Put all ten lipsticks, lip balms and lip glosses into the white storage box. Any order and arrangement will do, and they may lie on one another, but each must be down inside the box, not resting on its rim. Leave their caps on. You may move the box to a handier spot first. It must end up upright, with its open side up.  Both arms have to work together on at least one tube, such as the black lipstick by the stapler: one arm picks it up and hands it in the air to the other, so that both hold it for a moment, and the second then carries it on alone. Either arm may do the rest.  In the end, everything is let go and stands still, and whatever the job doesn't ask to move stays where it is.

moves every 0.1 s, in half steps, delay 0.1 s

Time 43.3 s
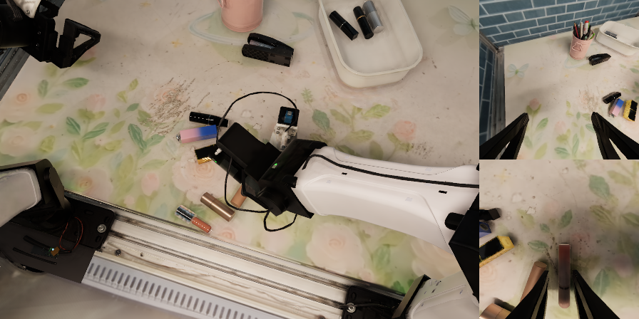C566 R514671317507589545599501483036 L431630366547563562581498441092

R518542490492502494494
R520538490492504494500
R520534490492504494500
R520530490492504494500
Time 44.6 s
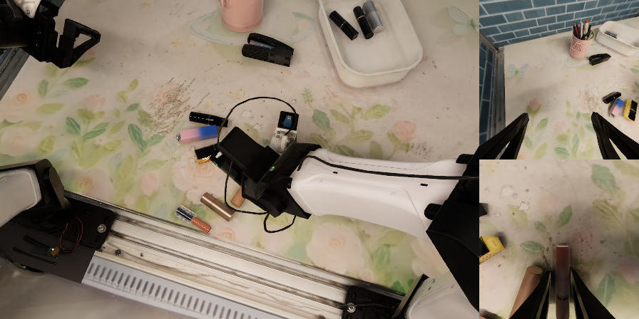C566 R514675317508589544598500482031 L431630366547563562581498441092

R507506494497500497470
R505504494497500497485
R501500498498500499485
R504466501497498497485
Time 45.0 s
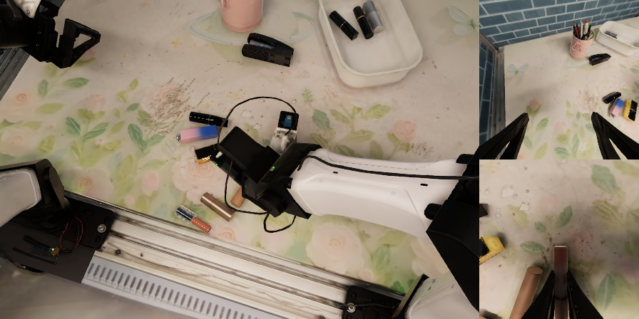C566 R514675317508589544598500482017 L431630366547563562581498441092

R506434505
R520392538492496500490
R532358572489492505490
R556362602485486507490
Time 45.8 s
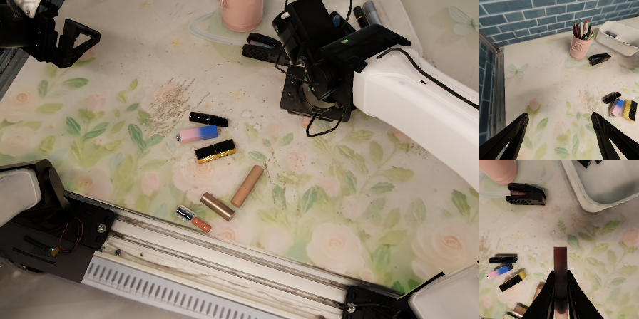C566 R529647344503592539598505482017 L431630366547563562581498441092

R555468621484436517490
R553478626492434521490
R547484630499432523490
R544514625505432524490
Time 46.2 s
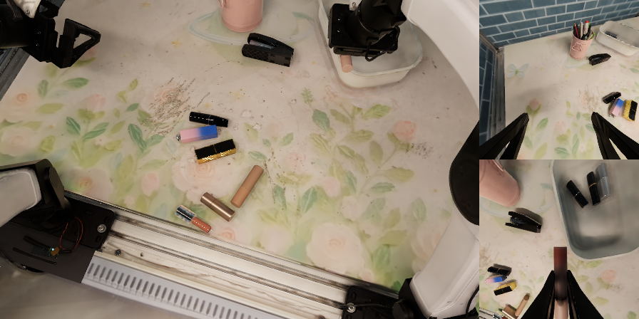C566 R543643368489594532599511502017 L431630366547563562581498441092

R541538621507434523490
R525578591508440520490
R510604568510444520490
R490608528507456517490
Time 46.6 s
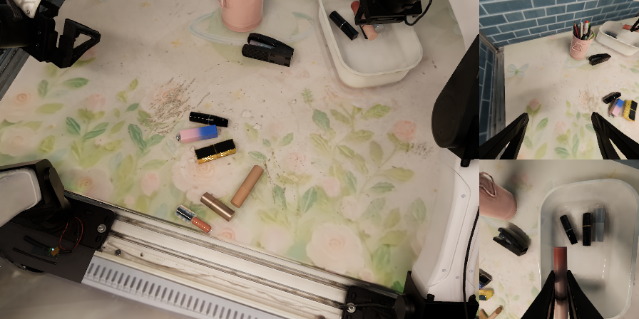C566 R555653389474592530595518525017 L431630366547563562581498441092

R482596524513466515490
R474570518512476513490
R477552520514484511490
R479526519513490509514
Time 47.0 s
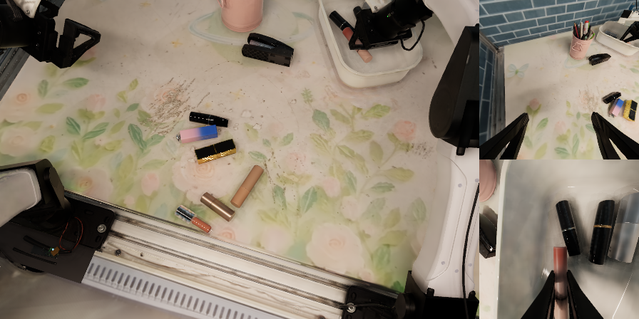C566 R556670390467591525590522538017 L431630366547563562581498441092

R481510514511492507512
R483498513509494508510
R484496509506494507500
R485498505502494508500
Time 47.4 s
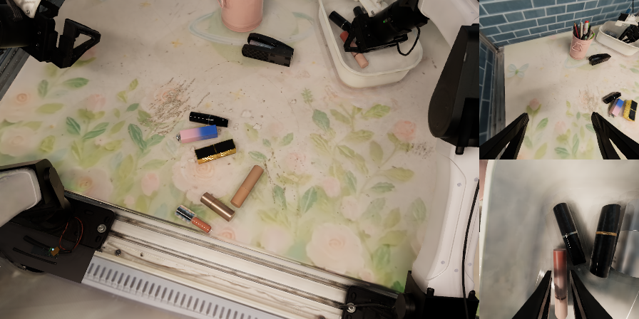C566 R555673392466590528589521540028 L431630366547563562581498441092

R484498501502494508500
R488498502502496506500
R490500501
R494502500
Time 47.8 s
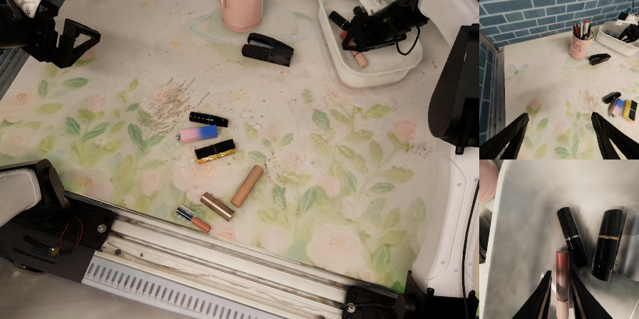C566 R554672392464589529588523541028 L431630366547563562581498441092

R496502499
R498504499
R499504498
R499504498
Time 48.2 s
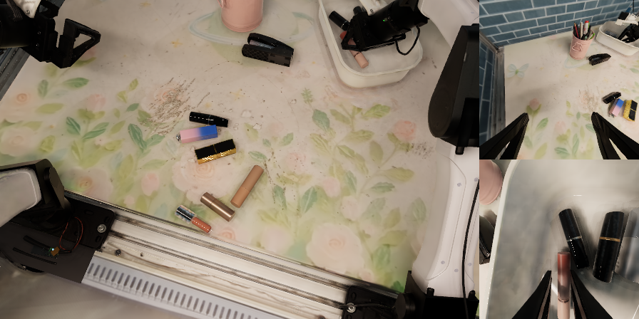C566 R554672392463588529588523542028 L431630366547563562581498441092

R499504498
R499504498
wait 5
R500464500
R500428500
R496370495504500499500
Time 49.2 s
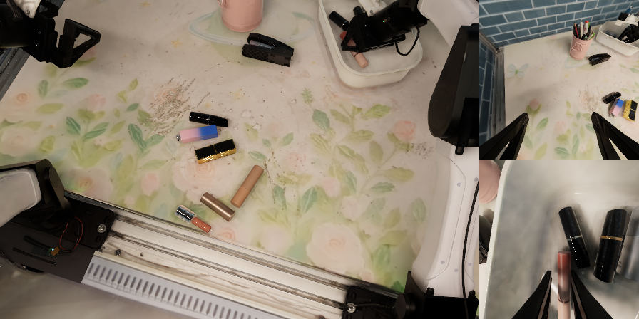C566 R554672392463588528588524542028 L431630366547563562581498441092

R493324492510498499500
R474310456499518496500
R460296424485538492500
R438320385473566485500
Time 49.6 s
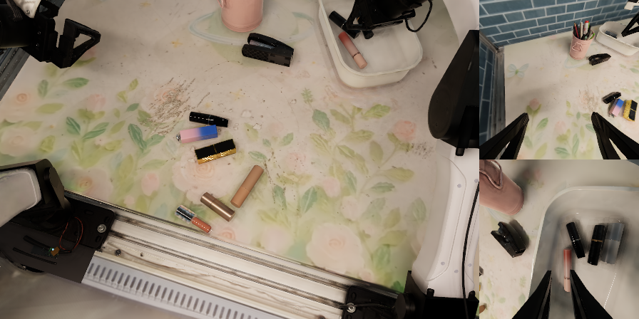C566 R552654391464588529589523540028 L431630366547563562581498441092

R426352359465586481500
R426416330461608474505
R435460325461622466505
R445496331478630461507
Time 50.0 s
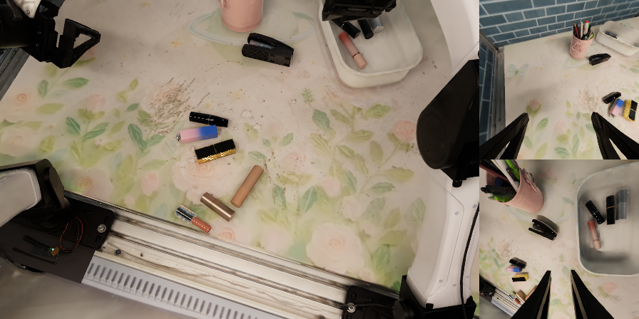C566 R534635372480595524598519507031 L431630366547563562581498441092

R453506343496632457500
R461512349516622457506
R462504365538610461500
R461512376548584471505
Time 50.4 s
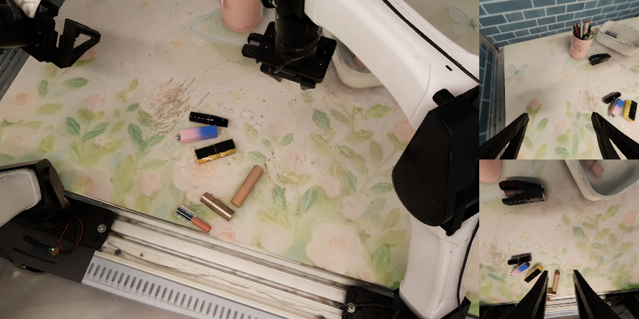C566 R517642343512598514591495459038 L431630366547563562581498441092

R455518384552560480500
R450528396545526491500
R443536402537500499500
R454542430529490506500
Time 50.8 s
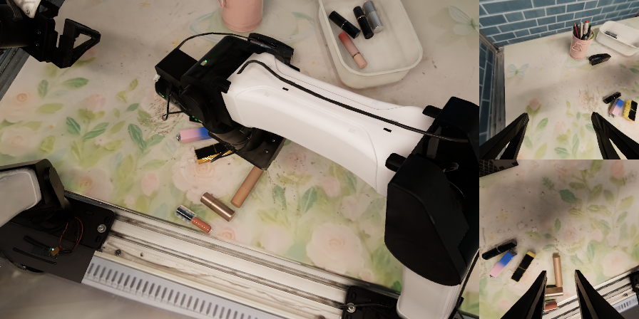C566 R506653319529593523582489443042 L431630366547563562581498441092

R462544457526488509500
R477516492522496510500
R488490514522502510500
R495472526519506509500
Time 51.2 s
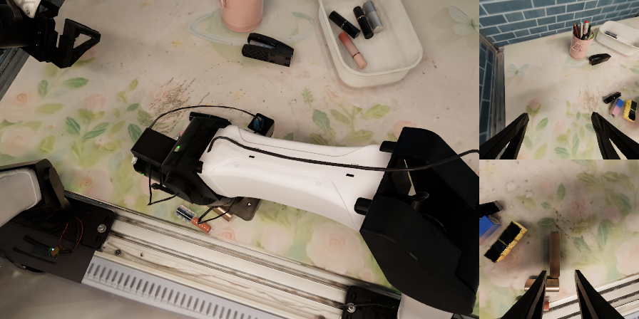C566 R500663308525592529586492450042 L431630366547563562581498441092

R504470522518506503500
R512470517515506500500
R515470516514504498500
R512472513512504498500
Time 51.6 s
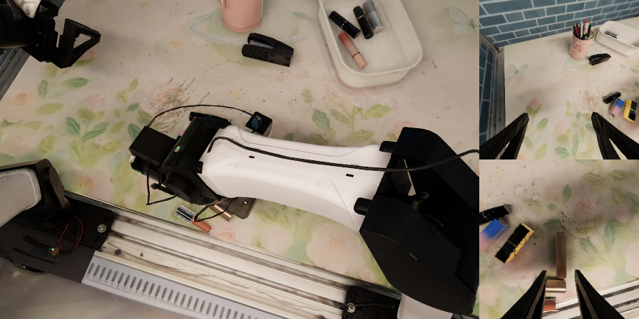C566 R499663309523592532586496449042 L431630366547563562581498441092

R511476509508502500500
R509486503
R508496500
R506502498
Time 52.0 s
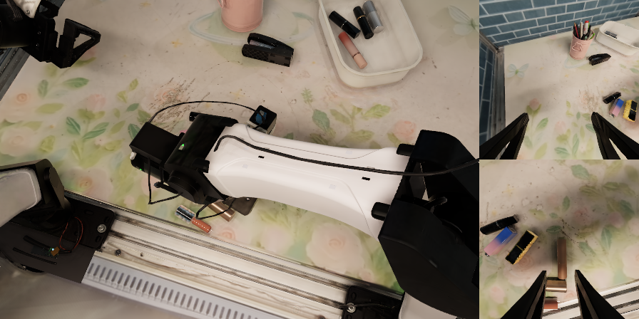C566 R499660311523590537585499448042 L431630366547563562581498441092

R504502499
hold
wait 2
R510520505
R520540511498496499500
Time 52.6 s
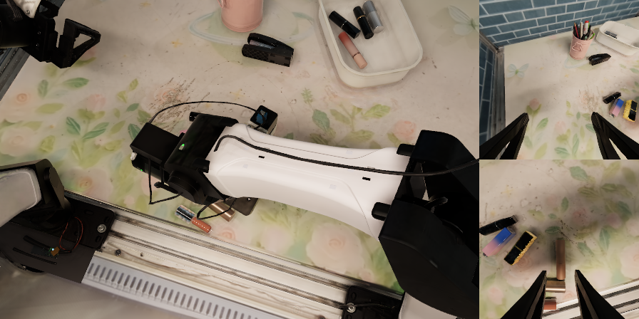C566 R500660311524590536585498448042 L431630366547563562581498441092

R516558512
R503564516501494504500
R488556514502494508500
R481552512502496508500
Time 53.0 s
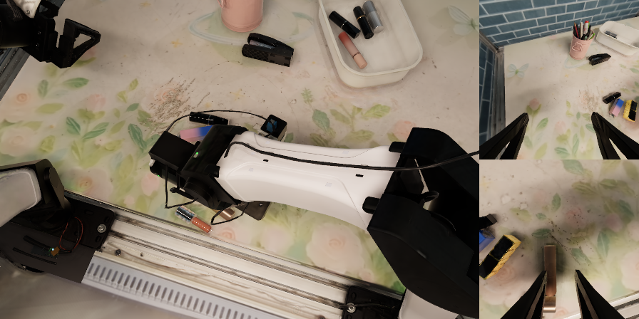C566 R505667310526590535586495448042 L431630366547563562581498441092

R481544512502496506500
R484540511
R490536507
R493534506
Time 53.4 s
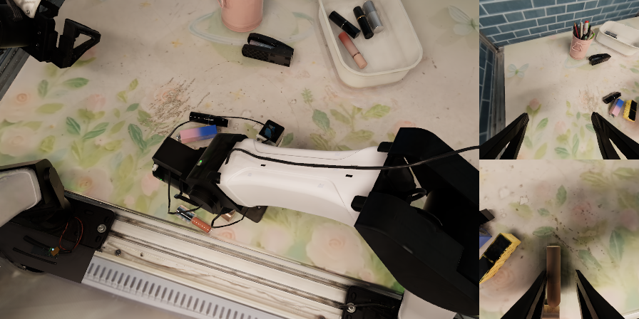C566 R504671311523590537586498449042 L431630366547563562581498441092

R495534506498498499493
R495534506498498499493
R495530506
R497526503
